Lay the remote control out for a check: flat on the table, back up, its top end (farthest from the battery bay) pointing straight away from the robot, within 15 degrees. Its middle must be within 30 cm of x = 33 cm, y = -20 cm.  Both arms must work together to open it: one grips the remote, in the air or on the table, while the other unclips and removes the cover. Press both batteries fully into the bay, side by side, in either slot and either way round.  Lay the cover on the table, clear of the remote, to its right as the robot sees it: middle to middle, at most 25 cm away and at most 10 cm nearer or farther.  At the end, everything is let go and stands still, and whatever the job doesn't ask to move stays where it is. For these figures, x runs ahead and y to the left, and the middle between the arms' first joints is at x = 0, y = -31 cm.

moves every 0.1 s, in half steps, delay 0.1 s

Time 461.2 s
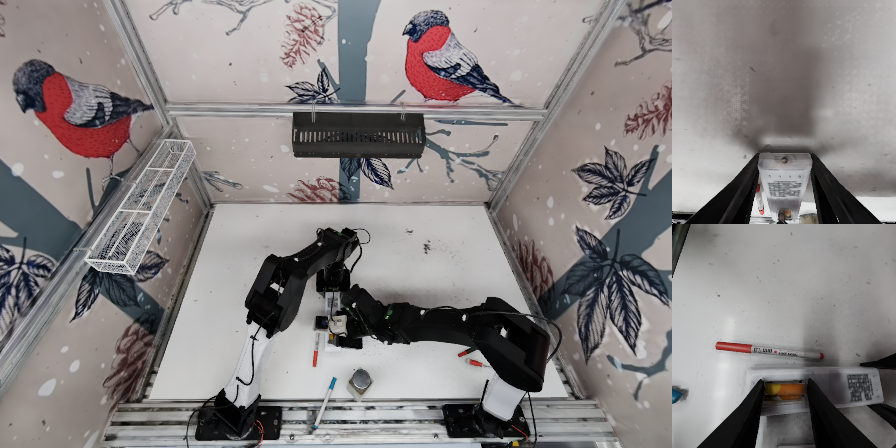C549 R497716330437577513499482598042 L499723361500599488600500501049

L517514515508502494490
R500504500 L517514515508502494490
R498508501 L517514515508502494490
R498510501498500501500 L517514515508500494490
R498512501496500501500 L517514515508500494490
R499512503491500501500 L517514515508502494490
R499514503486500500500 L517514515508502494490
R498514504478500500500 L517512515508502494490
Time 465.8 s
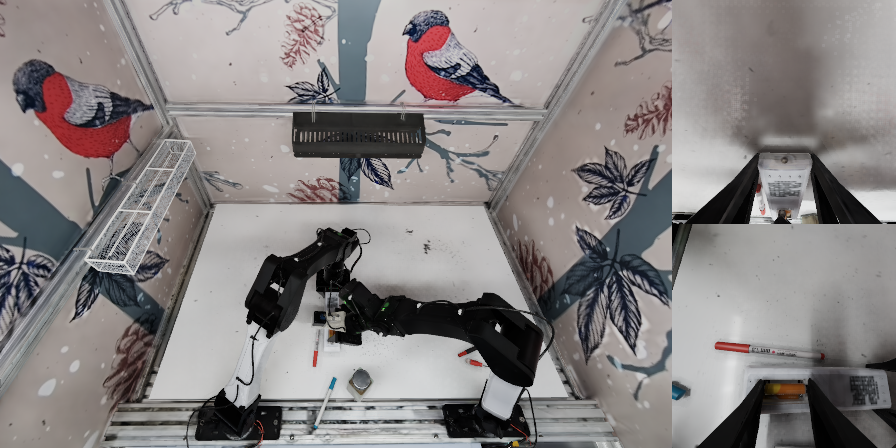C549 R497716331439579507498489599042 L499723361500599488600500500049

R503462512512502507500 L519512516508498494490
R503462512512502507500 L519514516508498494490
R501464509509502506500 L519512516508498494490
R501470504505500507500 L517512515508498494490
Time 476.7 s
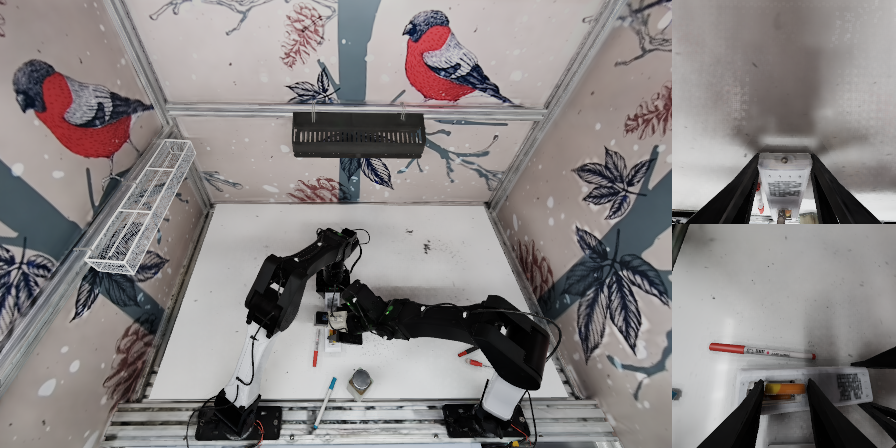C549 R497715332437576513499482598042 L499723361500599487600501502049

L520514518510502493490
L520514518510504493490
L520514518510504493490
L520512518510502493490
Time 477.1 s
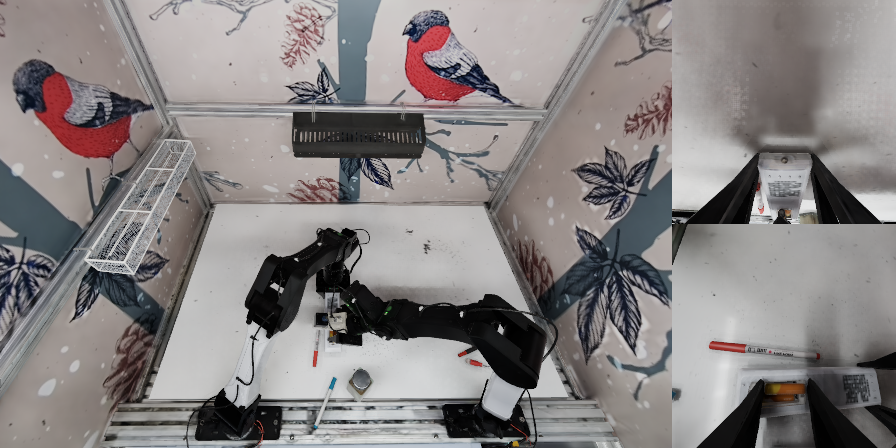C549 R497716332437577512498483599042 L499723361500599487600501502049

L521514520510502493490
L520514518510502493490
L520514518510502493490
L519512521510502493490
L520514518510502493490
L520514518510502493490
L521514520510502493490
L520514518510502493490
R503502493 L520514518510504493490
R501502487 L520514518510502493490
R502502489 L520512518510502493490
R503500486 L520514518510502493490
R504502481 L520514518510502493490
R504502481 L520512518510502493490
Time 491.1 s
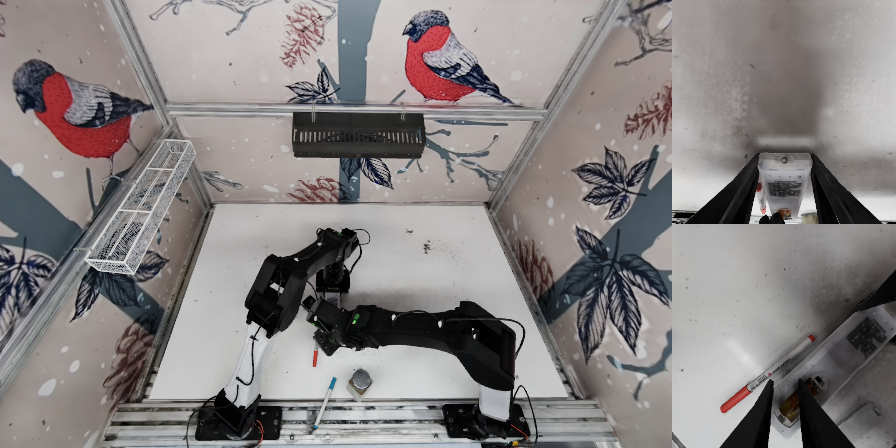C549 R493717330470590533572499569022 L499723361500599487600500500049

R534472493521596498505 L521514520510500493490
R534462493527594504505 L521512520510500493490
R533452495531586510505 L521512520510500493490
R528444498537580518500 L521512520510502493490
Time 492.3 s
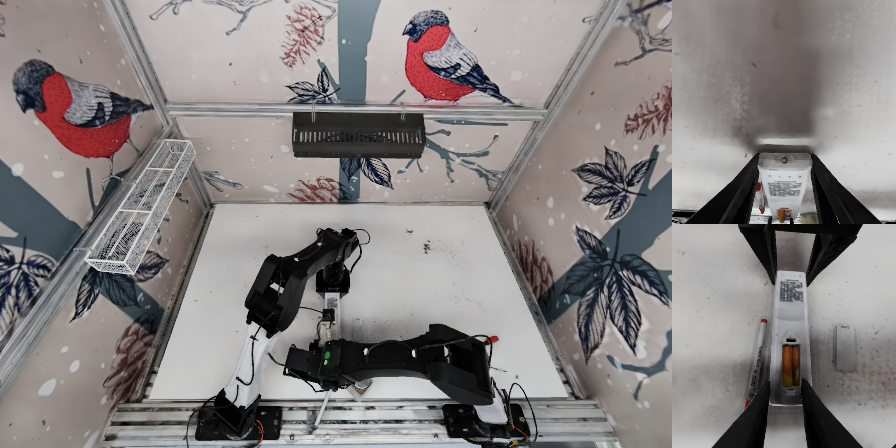C549 R499717325502578563600496503029 L499723361500599487600501501049

R492464520510504508500 L521512520510500493490
R491466516507504507500 L521512520510502493490
R492472510505502507500 L521512520510502493490
R496482505 L521512520510502493490
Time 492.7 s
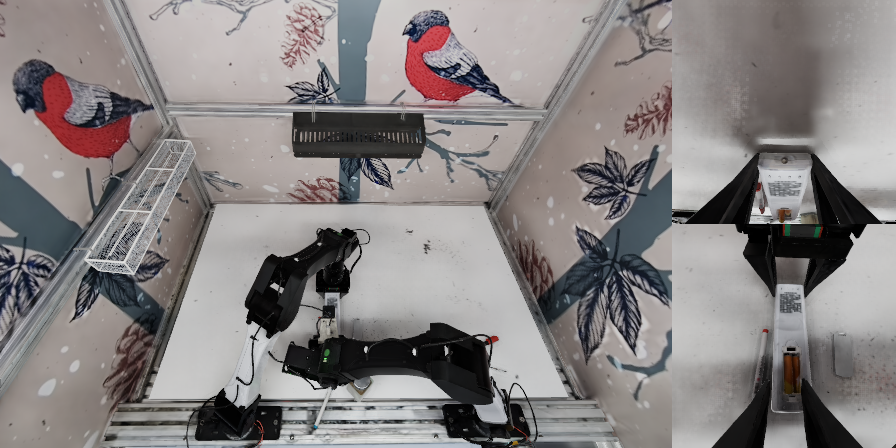C549 R498714327501575566600498501029 L499723361500599487600501501049

R500488500 L521514520510502493490
R502490499 L521512520510502493490
R502490499 L521512520510502493490
R501492497 L521512520510502493490
R502496499 L521512520510502493490
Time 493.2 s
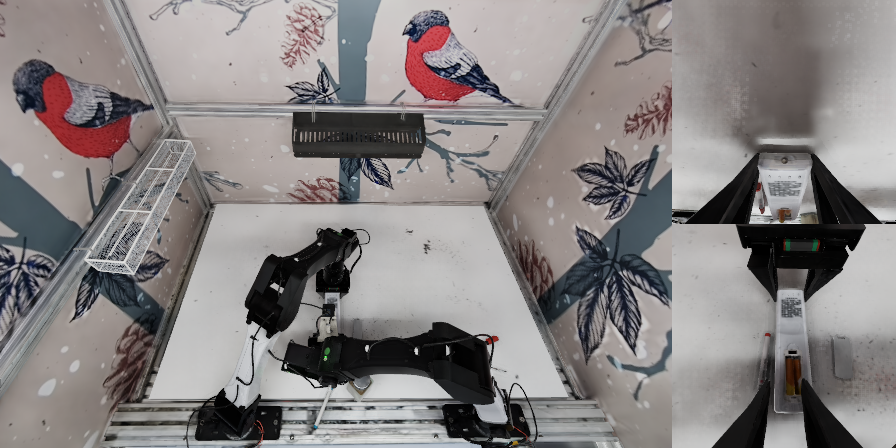C549 R497713328501574567600499500029 L499723361500599487600501501049

L521512520510502493490
R503506498 L521512520510502493490
R502506499 L521512520510502493490
R502506499 L521512520510502493490
R503506498 L521512520510502493490
R502506499 L521514520510502493490
R502506499 L521512520510502493490
R502506499 L521512520510502493490
R502504499 L521512520510502493490
R502510499 L521512520510502493490
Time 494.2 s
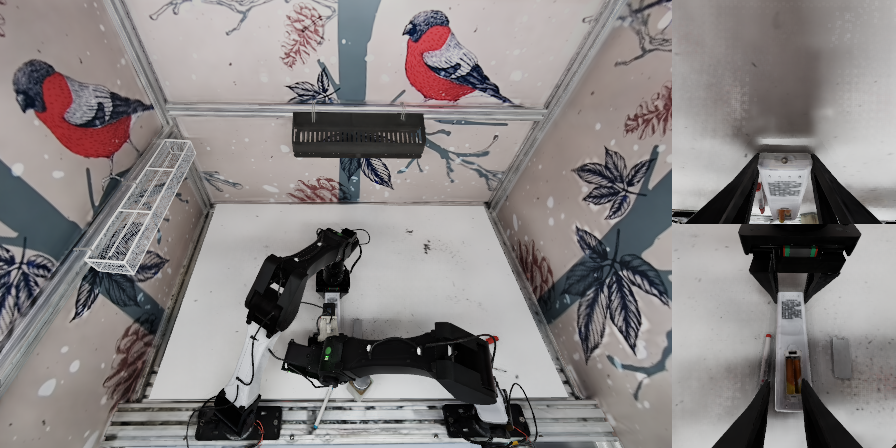C549 R497712328500574567600499500029 L499723361500599487600501501049

R502514499 L521512520510502493490
R503520498 L521512520510500493490
R502522499 L521514520510502493490
R497518499 L521512520510502493490
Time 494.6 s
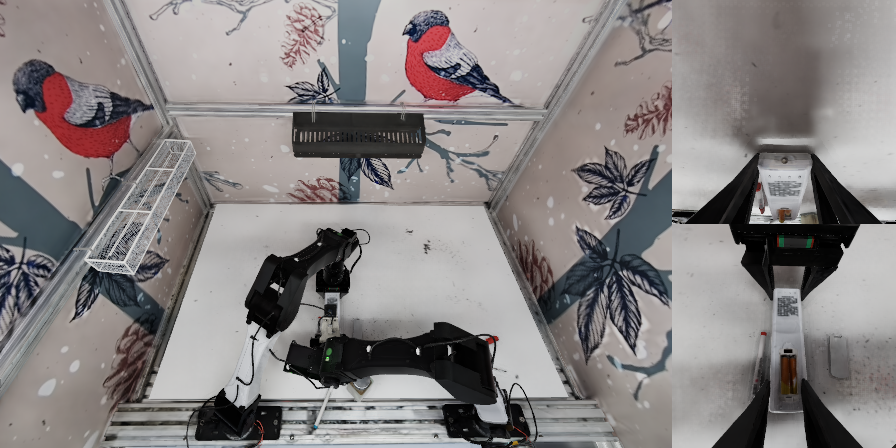C549 R499714327502574567600497500029 L499723361500599487600501501049

R496518501 L521512520510502493490
R496522501 L521514520510502493490
R496518501 L521512520510502493490
R493514500 L521512520510500493490
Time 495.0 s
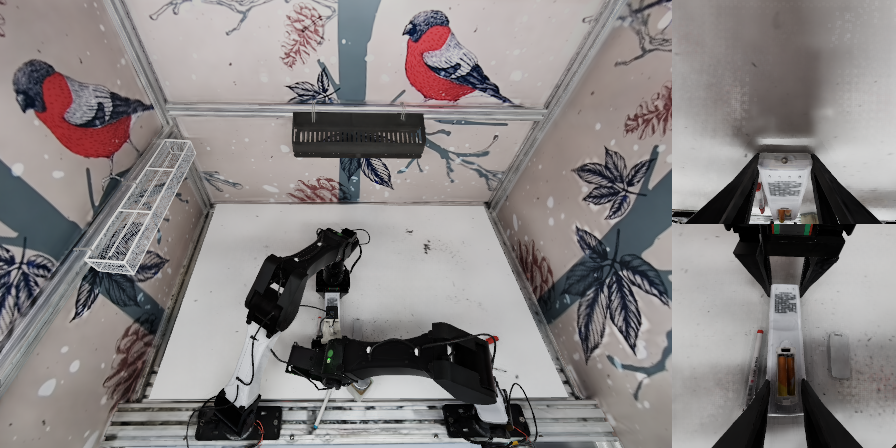C549 R500716327502574567600498500029 L499723361500599487600501501049

R493510500 L521512520510500493490
R493510500 L521514520510502493490
R496510501 L521514520510502493490
R496510501 L521512520510502493490
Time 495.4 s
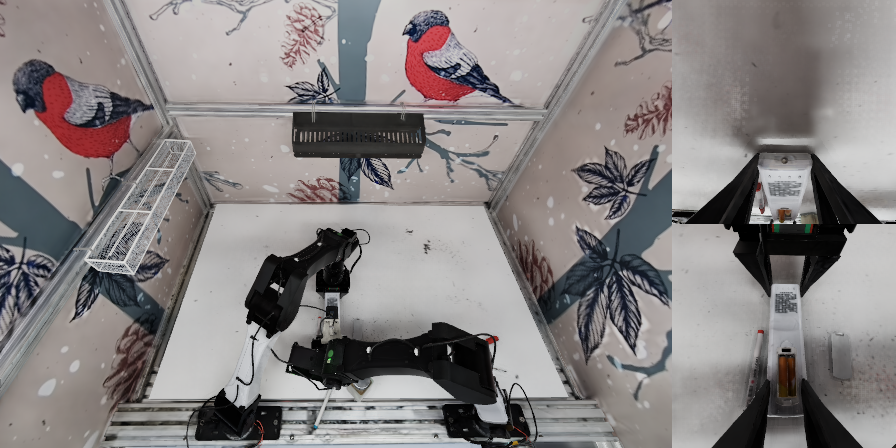C549 R499716327501574567600498500029 L499723361500599487600501501049

R497510499 L521512520510502493490
R497510499 L521514520510502493490
R499512498 L521512520510502493490
R501512497 L521512520510502493490
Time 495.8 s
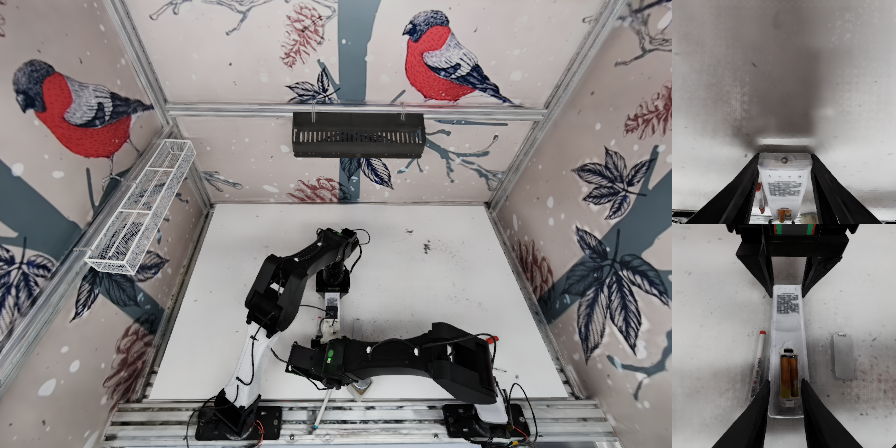C549 R499716328500574567600500500029 L499723361500599487600501501049

R501510497 L521512520510500493490
R502508499 L521512520510500493490
R502504499 L521512520510502493490
L521512520510502493490
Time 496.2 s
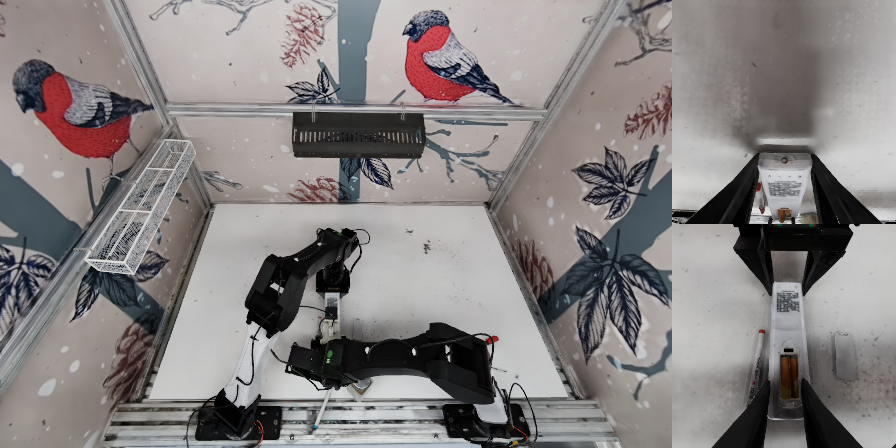C549 R499717328501574567600499500029 L499723361500599487600501501049

L521512520510502493490
R501502497500500500477 L521512520510500493490
R499502498500500500477 L521512520510502493490
R502502499499500498489 L521514520510502493490
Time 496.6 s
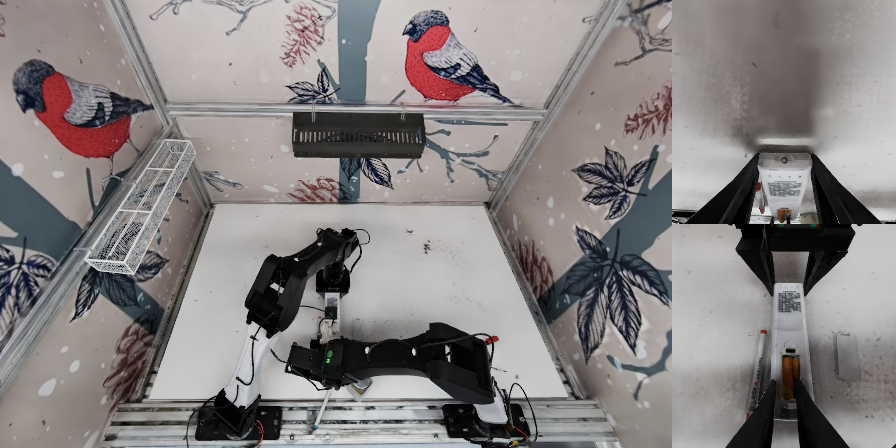C549 R498717328500574567600500500013 L499723361500599487600501501049

L521512520510500493490
L521512520510500493490
L521512520510500493490
L521514520510500493490
L521512520510500493490
L521512520510500493490
L521512520510500493490
L521512520510500493490
L521512520510500493490
L521512520510500493490
L521512520510500493490
L521512520510500493490
L521512520510500493490
L521512520510500493490
L521514520510500493490
L521512520510500493490
R500486500 L521512520510500493490
R499470503 L521514520510500493490
R507448514 L521512520510500493490
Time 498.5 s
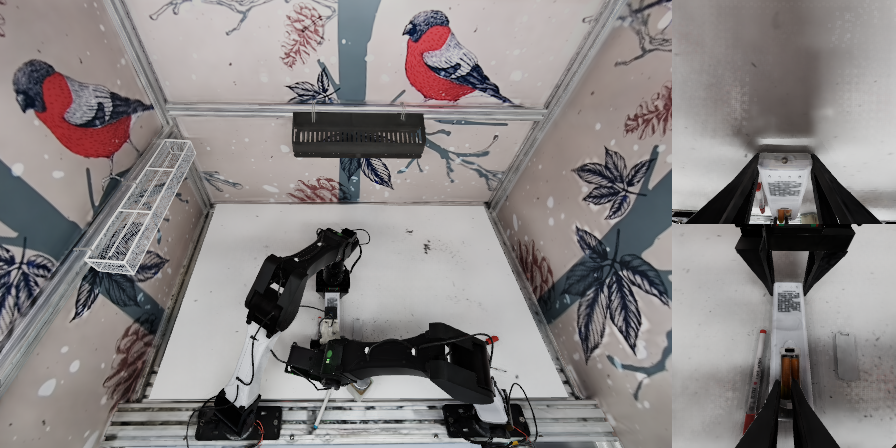C549 R499717328501575567600499500009 L499723361500599487600501501049

R514428524 L521512520510502493490
R536426546502502503500 L521512520510502493490
R557424562505506504500 L521512520510502493490
R557430562508506504500 L521512520510502493490
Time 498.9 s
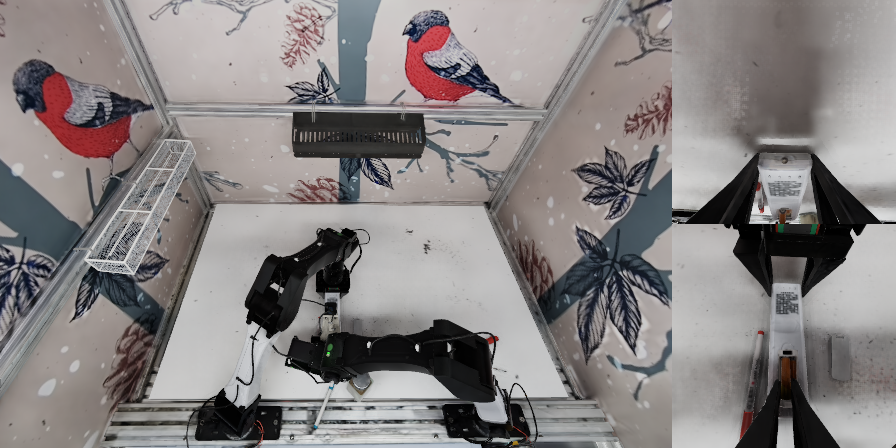C549 R501714329502578563600496501009 L499723361500599487600501502049

R562448562511508505500 L521514520510502493490
R558464553509504506500 L521514520510502493490
R561470550509504506500 L521514520510504493490
R561466550512504511500 L521514520510502493490
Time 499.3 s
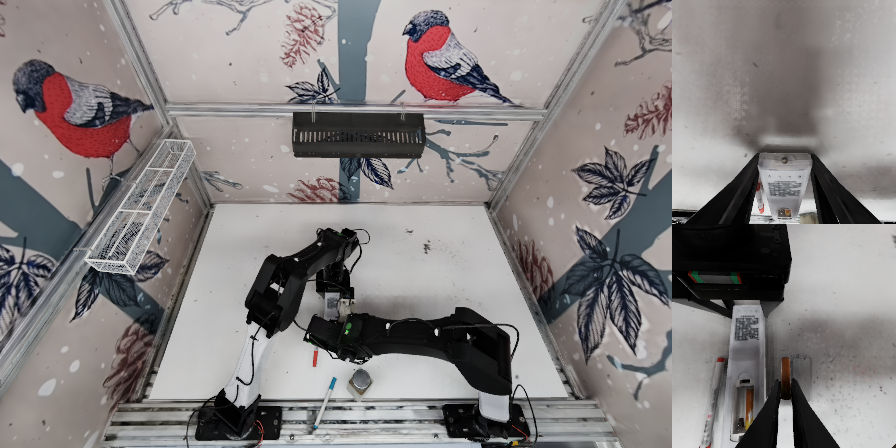C549 R514713337511578561599490496009 L499723361500599487600501502049

R559464551517506515500 L521514520510502493490
R557466544519504516500 L521514520510502493490
R554468533526504516500 L521514520510502493490
R558470528535504515500 L521514520510502493490
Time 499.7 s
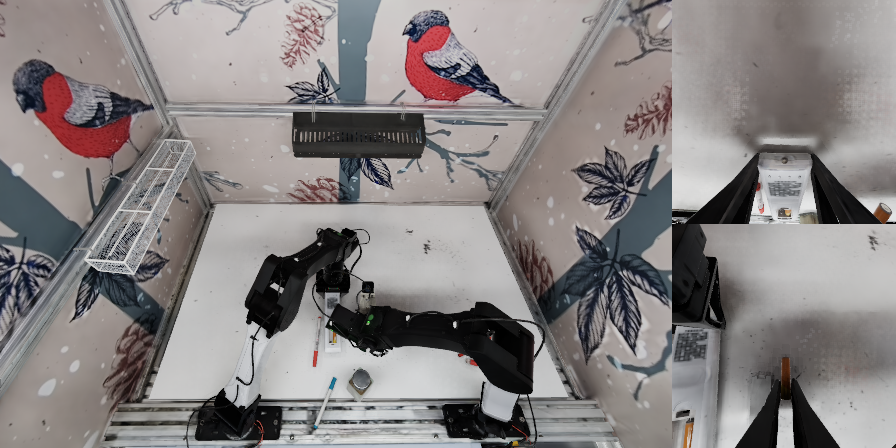C549 R528715342515578561599487492009 L499723361500599487600501502049

R541466525535504515500 L521514520510502493490
R535468527539504514500 L521512520510502493490
R526468531540506516500 L521514520510504493490
R528472527539506514500 L521512520510502493490
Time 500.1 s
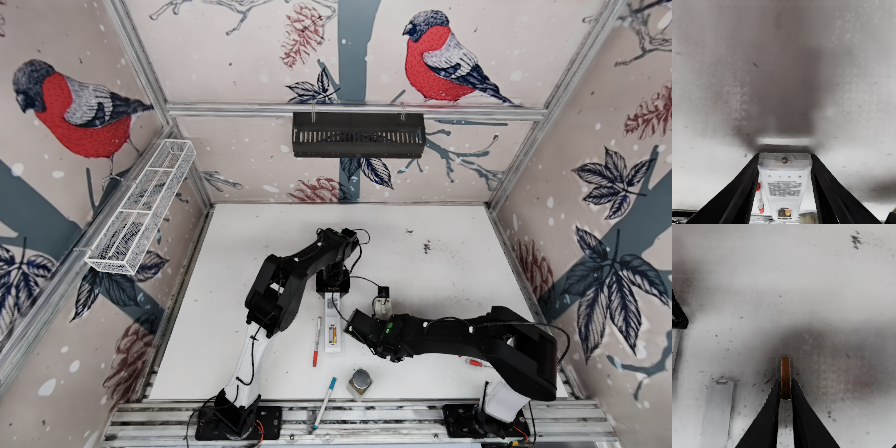C549 R538718341515574565599487491009 L499723361500599487600501502049

R513474530533506516500 L521514520510502493490
R497474531530506518500 L521514520510502493490
R492480527526506516500 L521514520510504493490
R493484525522506514500 L521514520510502493490
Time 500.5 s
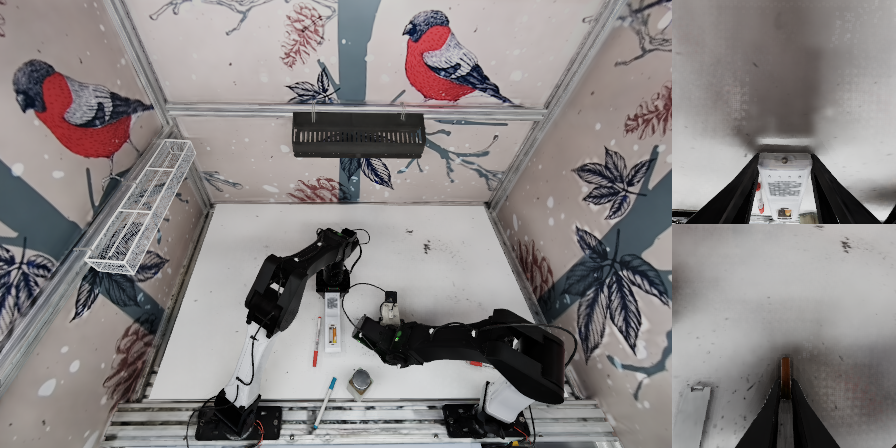C549 R542720342514570570599490490009 L499723361500599487600501502049

R493490522520506511500 L521514520510502493490
R494492519516504509500 L521514520510502493490
R497496517515504507500 L521514520510504493490
R499502513513504508500 L521514520510502493490
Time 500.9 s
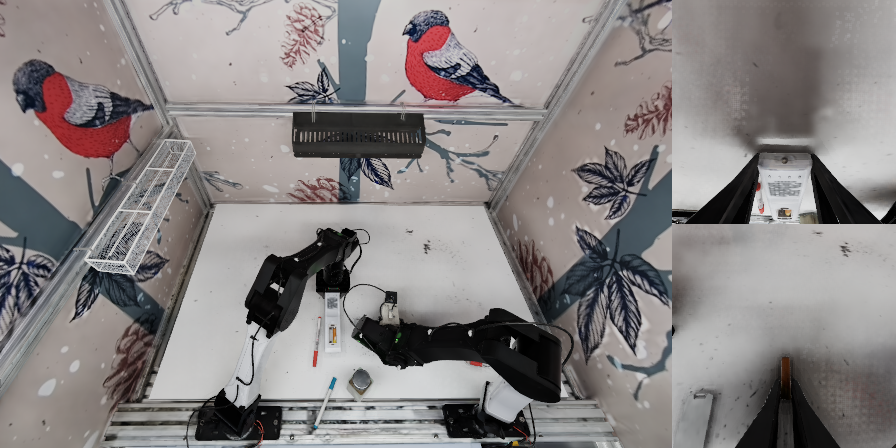C549 R541720344514567573599492489009 L499723361500599487600501502049

R500506510510502508500 L521512520510502493490
R500504507509502506500 L521512520510502493490
R500502507506502505500 L521514520510502493490
R501502504505502504519 L521514520510504493490
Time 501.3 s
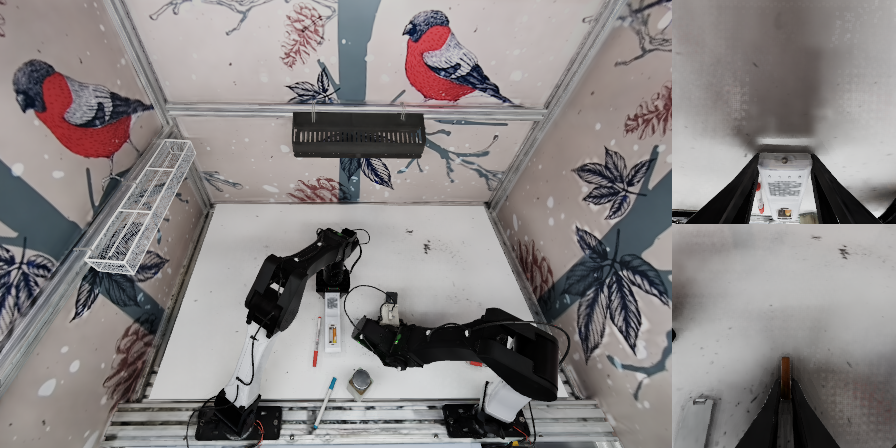C549 R541721344513565575599494488009 L499723361500599487600501502049

R501502504503500505519 L521514520510504493490
R501498504503502505513 L521512520510502493490
R497490507506502508500 L521512520510502493490
R499490506506500505500 L521514520510502493490
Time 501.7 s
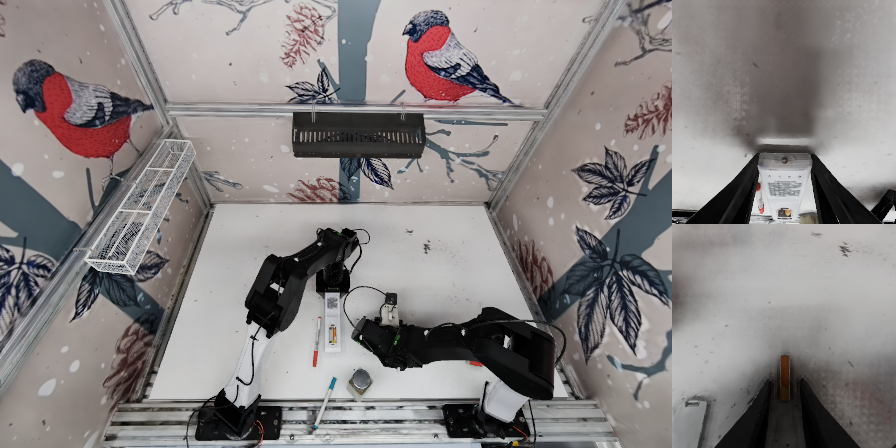C549 R541722344514565574599493488027 L499723361500599487600501502049

R498490504506500505500 L521512520510504493490
R498490504 L521512520510502493490
R498492504 L521514520510502493490
R498492504 L521512520510502493490
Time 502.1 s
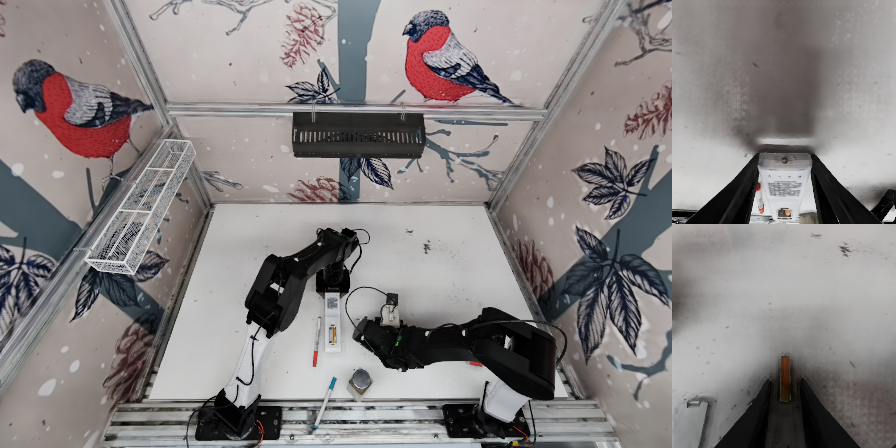C549 R541722345513565575599495487027 L499723361500599487600501502049

R498492504 L521512520510502493490
R498492504 L521512520510504493490
R498492501 L521514520510502493490
R497492502 L521514520510502493490
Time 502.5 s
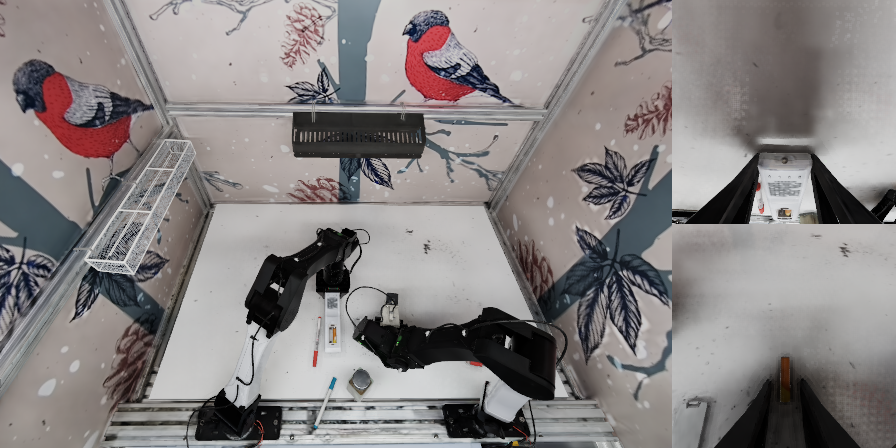C549 R541722345513565575599495488027 L499723361500599487600501502049

R498494501 L521512520510502493490
R498496501 L521512520510504493490
R498496501 L521514520510502493490
R498496501 L521514520510502493490
L521514520510502493490
L521514520510504493490
L521514520510502493490
L521512520510502493490
R499478503500500500506 L521512520510502493490
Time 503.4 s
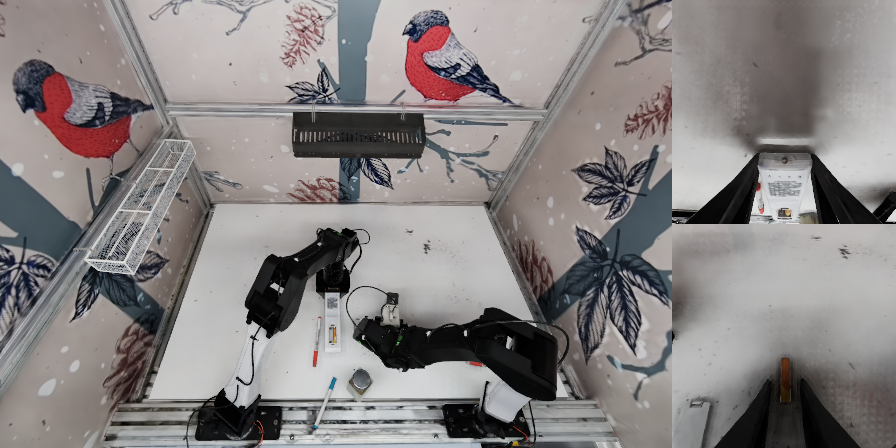C549 R541721345512564576599496488027 L499723361500599487600501502049

R499458503500500500506 L521512520510502493490
R499454506488488489509 L521512520510502493490
R498462508474476476506 L521514520510502493490
R502494506459458465507 L521514520510502493490
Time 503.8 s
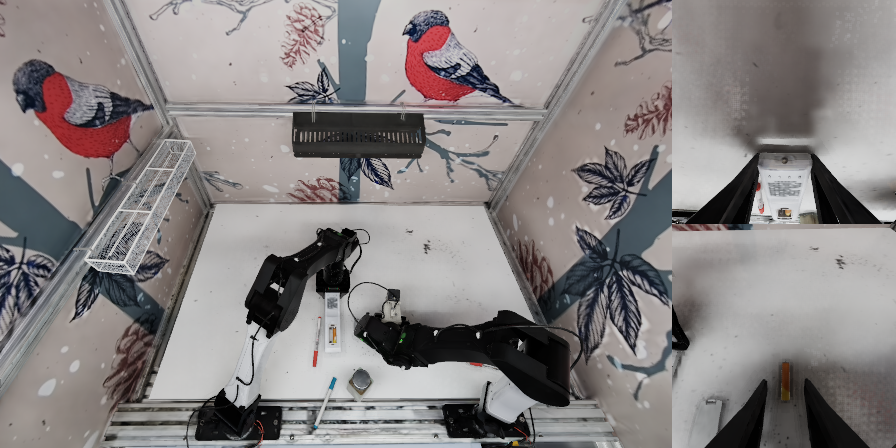C549 R541715346511564576599496489037 L499723361500599487600501502049

R503522498445442458500 L521512520510502493490
R502538489437428458506 L521512520510502493490
R493536486435418462500 L521514520510504493490
R485526481439410471506 L521514520510502493490
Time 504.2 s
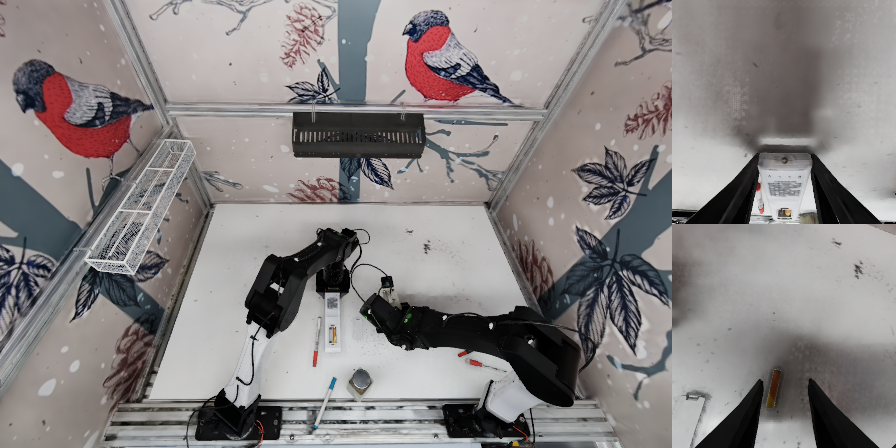C549 R544715349510576564597477512044 L499723361500599487600501502049

R481522479441404477500 L521512520510502493490
R479516476445398487506 L521514520510502493490
R477506474448396495500 L521512520510502493490
R474498472452394504506 L521512520510502493490
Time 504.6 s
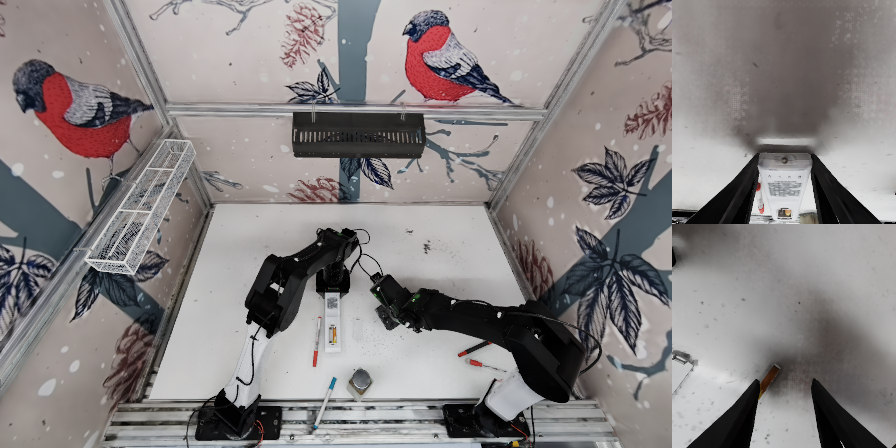C549 R545717350499589545581474553052 L499723361500599487600501502049

R471488469457392512500 L521512520510502493490
R470482467465392519506 L521512520510502493490
R470478467471394525500 L521514520510502493490
R470478467478410527500 L521512520510502493490
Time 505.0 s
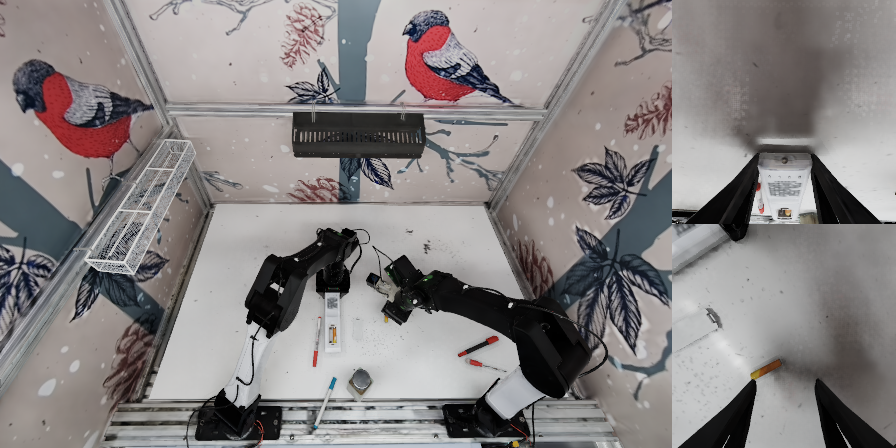C549 R545714350482595526549486586059 L499723361500599487600501502049

R469478468480424528500 L521512520510502493490
R470490467483446521500 L521514520510502493490
R472496470485464517500 L521514520510504493490
R476502473485478513500 L521512520510502493490
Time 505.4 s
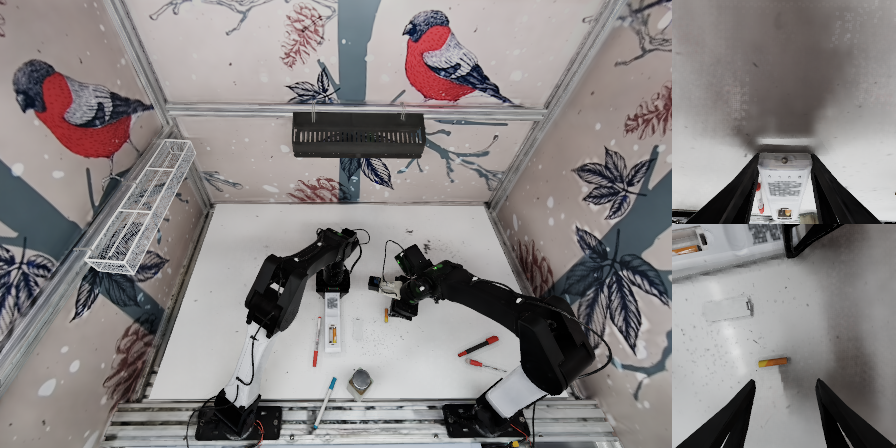C549 R543711350469594515522492597060 L499723361500599487600501502049

R480504478484486511500 L521512520510502493490
R481504479485490510500 L521514520510502493490
R482504481485492510500 L521512520510502493490
R484504484487494509500 L521512520510502493490
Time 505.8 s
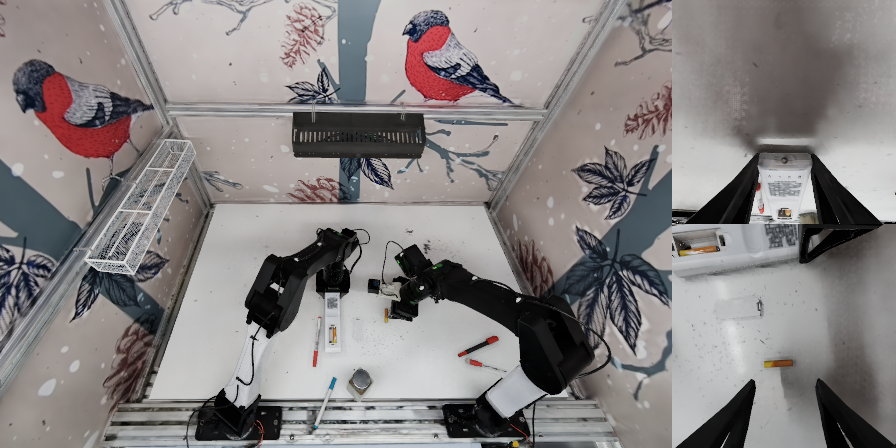C549 R542711348467594511516494598060 L499723361500599487600501502049

R488502489491496508500 L521514520510502493490
R490498492495498506500 L521514520510502493490
R495498496 L521512520510502493490
L521512520510502493490
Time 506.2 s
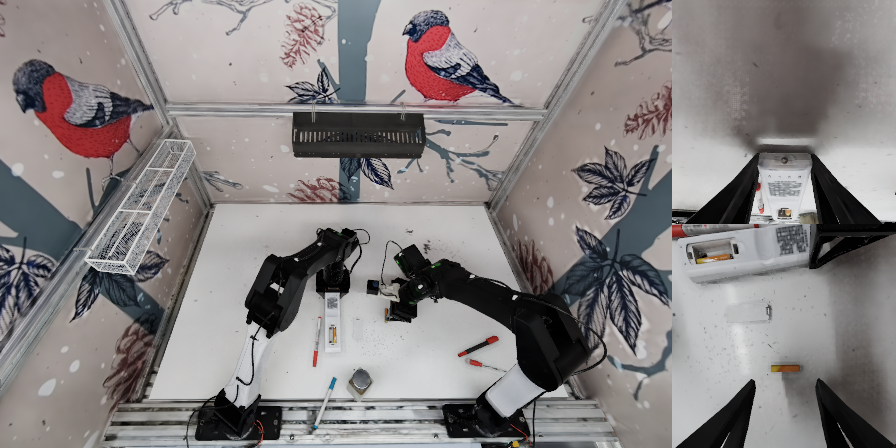C549 R541711346463593506514499599060 L499723361500599487600501502049

L521512520510502493490
L521514520510502493490
L521512520510502493490
R499516503 L521512520510502493490
R497528502 L521512520510504493490
R495538503 L521512520510502493490
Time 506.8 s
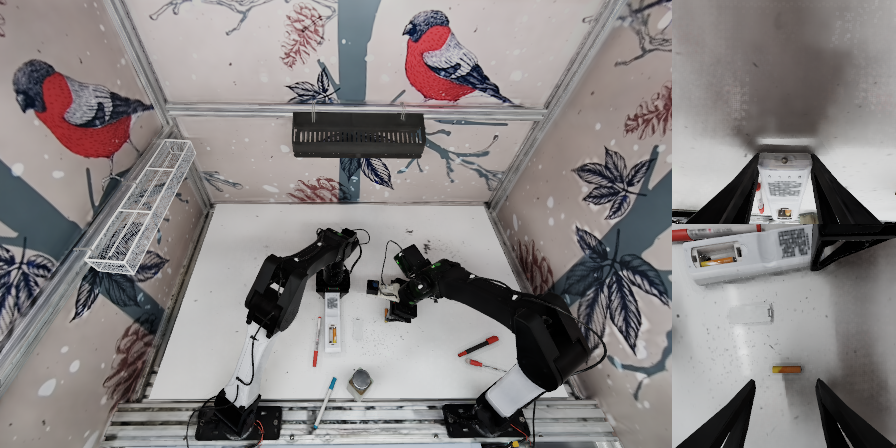C549 R540711346462593506514500599060 L499723361500599487600501502049

R496538501500498500500 L521512520510502493490
R498536497 L521514520510502493490
R498532497 L521512520510502493490
R498530494 L521512520510502493490
